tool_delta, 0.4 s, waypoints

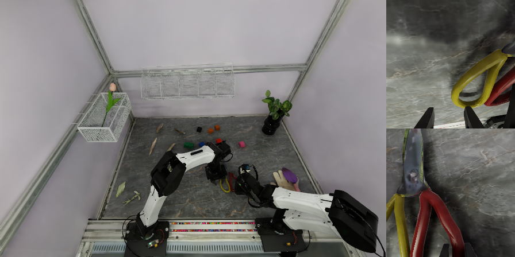R 214 856 342, -20 77 60, 98 21 5, 16. L 107 833 340, 22 94 -27, 97 -18 16, 32. Camera 880, -3 75 66, 100 4 0

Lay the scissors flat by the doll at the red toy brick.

R497499500500499499484 L500500501500500500499
